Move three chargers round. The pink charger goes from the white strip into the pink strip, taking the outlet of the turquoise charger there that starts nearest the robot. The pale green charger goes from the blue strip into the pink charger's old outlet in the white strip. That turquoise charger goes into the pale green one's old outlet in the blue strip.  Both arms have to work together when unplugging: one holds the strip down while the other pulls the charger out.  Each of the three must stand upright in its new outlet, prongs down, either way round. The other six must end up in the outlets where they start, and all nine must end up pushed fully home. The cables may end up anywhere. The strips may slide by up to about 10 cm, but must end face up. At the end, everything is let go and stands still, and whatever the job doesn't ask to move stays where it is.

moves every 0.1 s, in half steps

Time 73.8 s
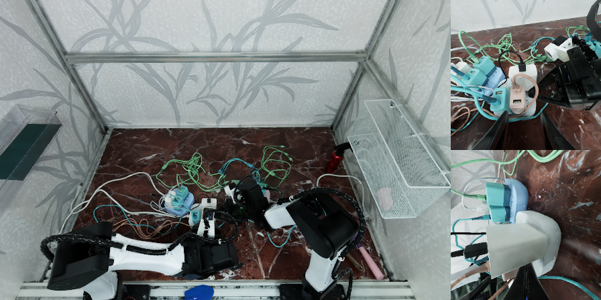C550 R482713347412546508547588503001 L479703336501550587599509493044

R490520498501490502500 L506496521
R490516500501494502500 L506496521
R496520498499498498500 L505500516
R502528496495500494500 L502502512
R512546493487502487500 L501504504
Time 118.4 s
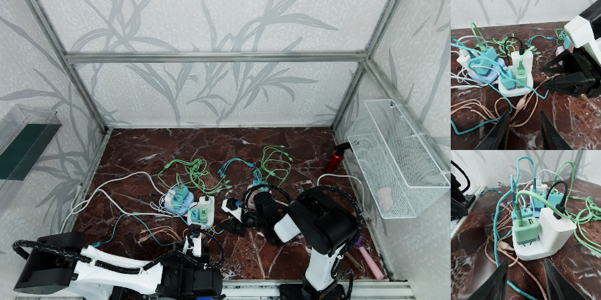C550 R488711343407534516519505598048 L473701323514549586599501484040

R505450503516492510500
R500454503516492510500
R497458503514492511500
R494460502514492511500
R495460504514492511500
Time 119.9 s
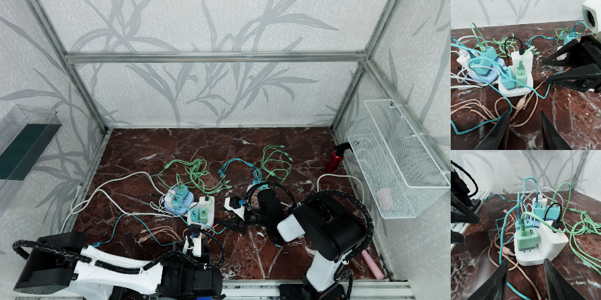C550 R489705343405528515515499599048 L473701323514549586599501484040

hold
hold
hold
R516462500496508493540 L477472503496510501540
R531424500493516485540 L454444509490520503540
R550396501490524475528 L434422510487528506536
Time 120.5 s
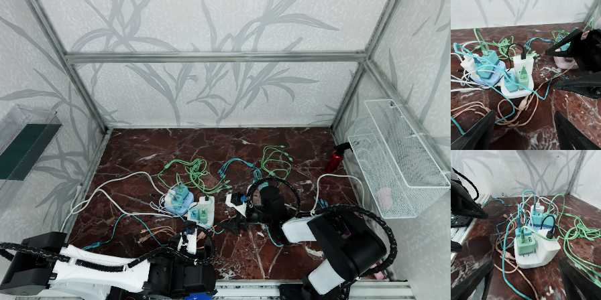C550 R490693343405526519518495598088 L470694324519550584598496480083

R562412501481530464507 L426422514486534511516
R574466496465536454500 L428438507485540523508
R581508491453538445500 L430452503484544528500
R574536489452534451500 L458478496486538527500
R560542488460526458500 L490494488491530520500
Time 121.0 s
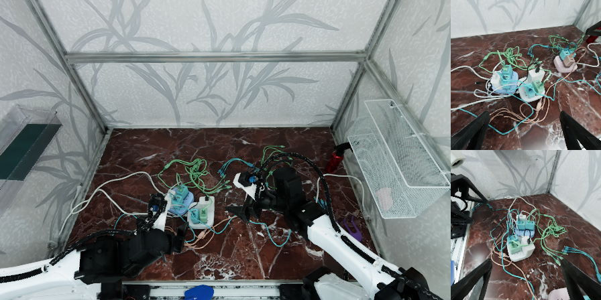C550 R500672345415541534535495593093 L454678328530555578594496467094

R548542486468520467500 L511506486494524515500
R537536488476514473500 L516510487495516509500
R532520492484512480500 L514502491495512504500
R527508496489510483500 L513498494497508500500
R526502497490510485500 L510494497
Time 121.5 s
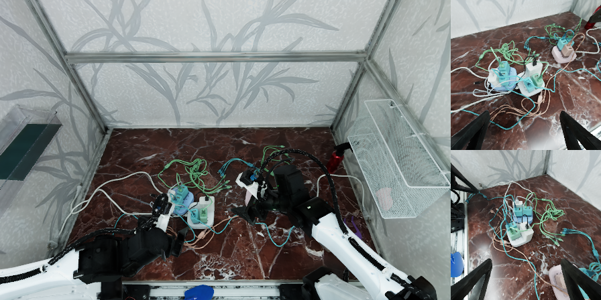C550 R505674344423554535542500591093 L455680326532560574591501460094

R523500497491510486500 L507492499
R520504496493508488500 L506490501
R517508496494506489500 L504490502
R513512497494504492500 L504492502
R510510500495504494500 L501496502
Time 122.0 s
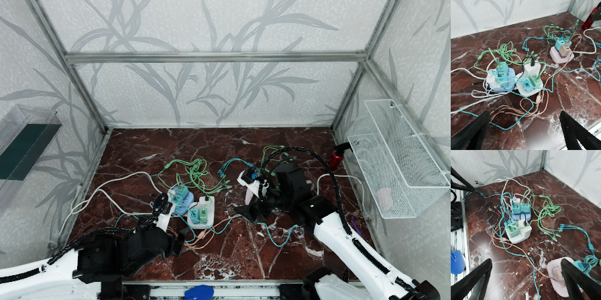C550 R507673344426557536544501590093 L456679326533560573591501459094

R507508499495502494500
R507508499496502495500
R506506501
R504508499
R502506499
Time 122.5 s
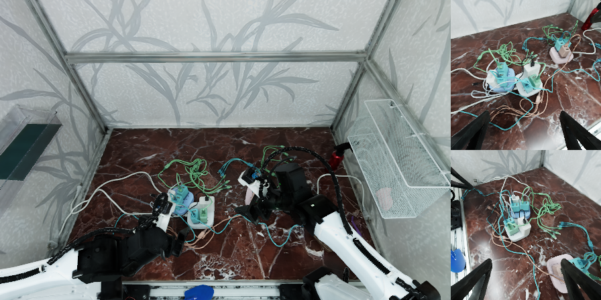C550 R508674344428559536545501589093 L456679326533559573591500459094

hold
hold
hold
hold
hold
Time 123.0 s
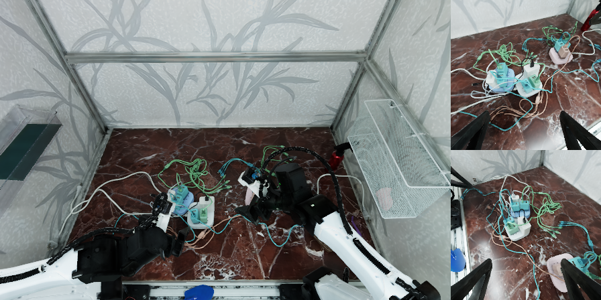C550 R508674344428559536546501589093 L456679326534559573591500459094

hold
hold
hold
hold
hold
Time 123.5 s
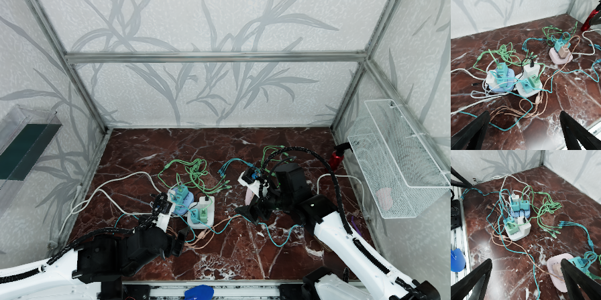C550 R508674344428559536546501589093 L456679326534559573591500459094

hold
hold
hold
hold
hold
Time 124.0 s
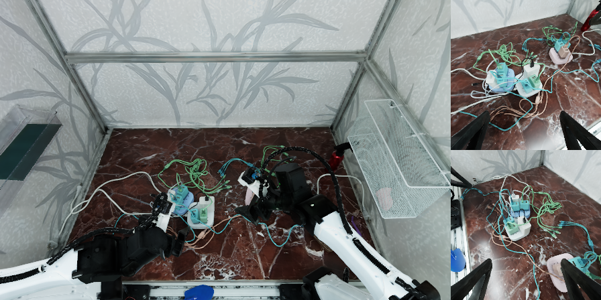C550 R508674344428559536546501589093 L456679326534559573591500459094

done
